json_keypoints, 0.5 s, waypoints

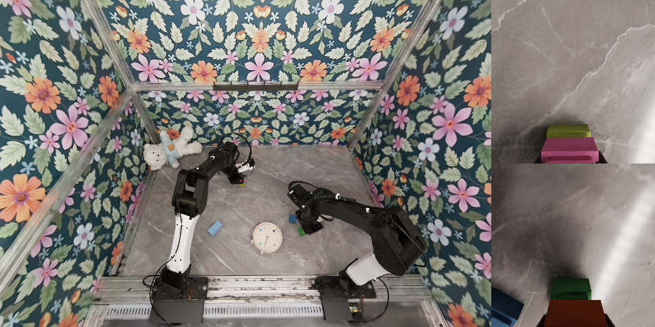R 215 -197 52, 2 -13 -99, -94 -35 2, 31. L 473 89 39, 14 -39 -91, -93 -37 2, 31. Camera -118 62 886, 64 0 -77, -1 -100 0
{"right": {"points": [211.8, -181.2, 171.4, 238.3, -187.9, 51.8, 191.0, -205.7, 53.0]}, "left": {"points": [456.8, 135.5, 148.6, 449.6, 79.1, 40.0, 496.6, 98.1, 38.8]}}

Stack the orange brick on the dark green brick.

{"right": {"points": [211.0, -175.0, 162.1, 224.8, -186.0, 43.0, 206.1, -193.2, 43.2]}, "left": {"points": [459.2, 134.9, 129.9, 462.4, 85.5, 20.1, 480.9, 92.9, 19.1]}}
